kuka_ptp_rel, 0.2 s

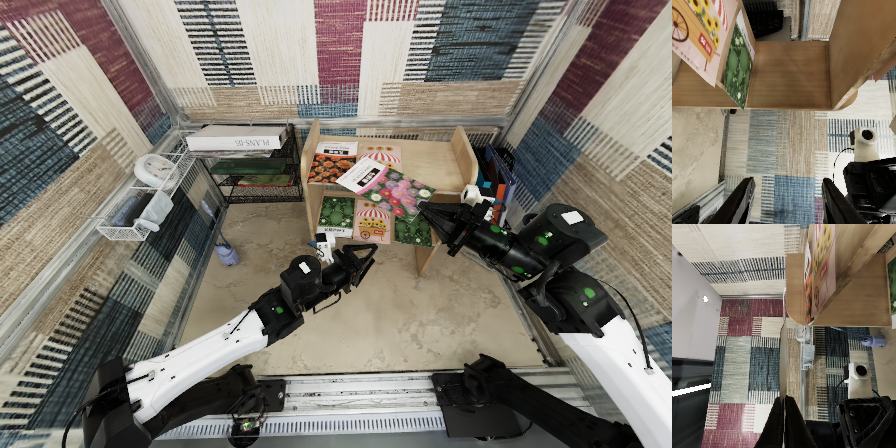R joints 25 53 71 -15 -25 90, 255 -117 473, 65 76 2, 1 2 -100, 2. L joints -52 66 47 16 3 -88, 244 -24 326, 56 -83 -7, 3 -6 100, 47. Camera -41 58 799, 63 -1 -78, -3 -100 -1

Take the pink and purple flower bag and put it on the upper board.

R: PTP_REL {A1 5.03, A2 -0.14, A3 -0.84, A4 1.01, A5 11.92, A6 -0.36}
R: GRIP(0.0)
L: PTP_REL {A1 -4.81, A2 6.83, A3 0.76, A4 6.33, A5 -10.25, A6 0.22}
L: GRIP(47.8)
